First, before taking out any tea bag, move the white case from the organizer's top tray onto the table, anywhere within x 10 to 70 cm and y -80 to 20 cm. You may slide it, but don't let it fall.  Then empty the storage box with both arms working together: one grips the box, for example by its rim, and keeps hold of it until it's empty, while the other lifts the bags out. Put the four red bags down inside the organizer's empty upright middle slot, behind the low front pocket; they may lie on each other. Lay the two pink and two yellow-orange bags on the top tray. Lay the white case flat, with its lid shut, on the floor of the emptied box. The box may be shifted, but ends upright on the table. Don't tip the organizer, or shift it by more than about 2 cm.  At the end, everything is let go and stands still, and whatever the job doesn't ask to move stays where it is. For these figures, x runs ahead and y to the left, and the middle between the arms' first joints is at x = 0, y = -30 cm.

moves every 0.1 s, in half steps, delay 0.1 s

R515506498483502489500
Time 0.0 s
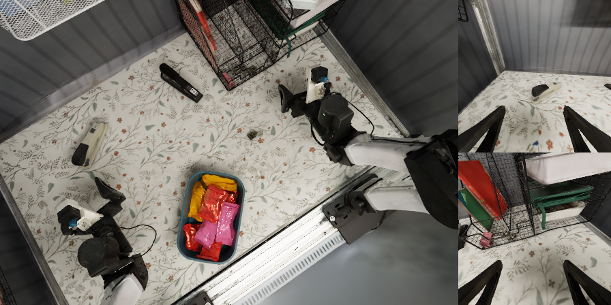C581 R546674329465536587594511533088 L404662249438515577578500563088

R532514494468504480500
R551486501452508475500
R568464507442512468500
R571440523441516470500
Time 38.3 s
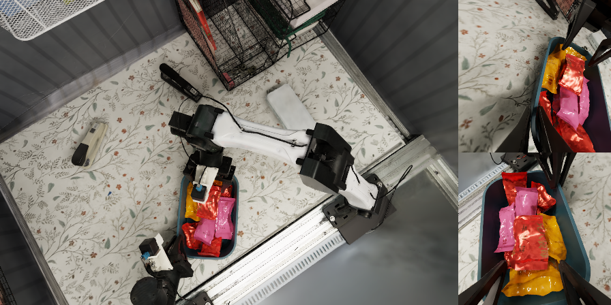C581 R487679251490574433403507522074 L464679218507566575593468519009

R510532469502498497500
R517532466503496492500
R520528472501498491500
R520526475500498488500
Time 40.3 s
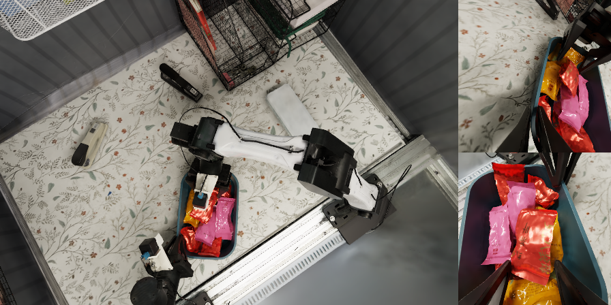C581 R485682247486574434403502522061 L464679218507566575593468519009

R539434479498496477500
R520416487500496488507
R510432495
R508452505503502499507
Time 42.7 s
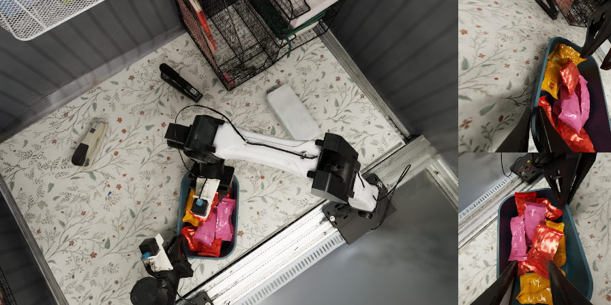C581 R489670244493575434402509520041 L464679218507565575593468519009

R500506500
R500506500498500499507
R503504499
R503504499499500497507
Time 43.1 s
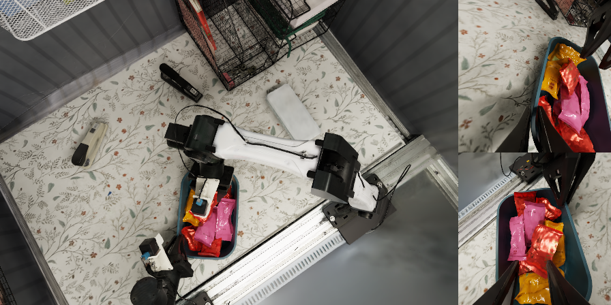C581 R489670244493575434402508520038 L464679218507565575593468519009

R501504498
R501502498498500499507
hold
R501502498498500499507
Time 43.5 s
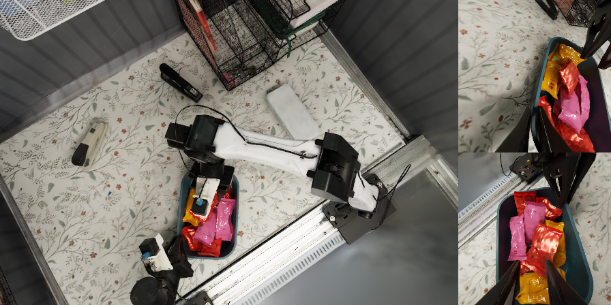C581 R489671245493575434402509520034 L464679218507565575593468519009

R501502498498500499539
R501502498498500499540
R501502498498500499522
hold
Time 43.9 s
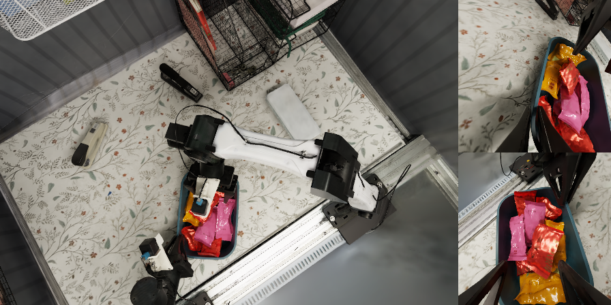C581 R489671244494575434402509520073 L464679218507565575593468519009

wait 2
R457498516505534510500
R415496534511568521500
R436492526510580522500
R461470518509578527500
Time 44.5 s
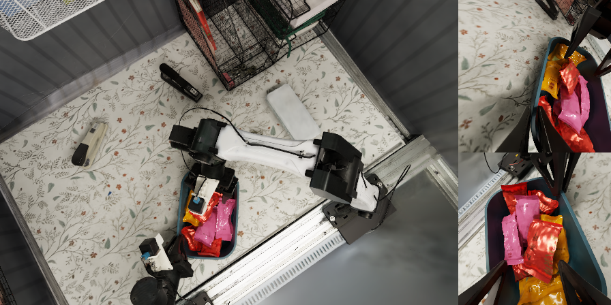C581 R487678245483576437409512539073 L464679218507565575593468519009

R473472505507556526500
R464486497507538523500
R449504492507522519500
R448512484507512516500
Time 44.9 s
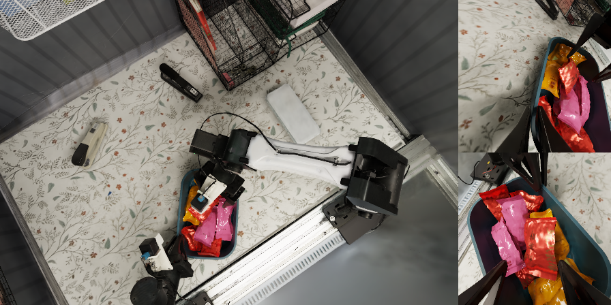C581 R489679244467576444420510560073 L464679218507565575593468519009

R449508480507506516500
R455516481506504513500
R467528482505502508500
R477534481505500503500
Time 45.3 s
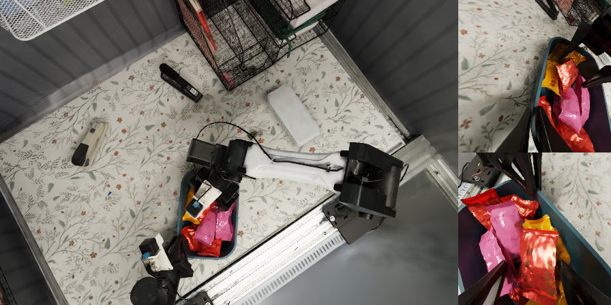C581 R484682240464575444421507561073 L464679218507565575593468519009

R481522486507500504500
R486514489507500504500
R491510492505500503500
R492510495
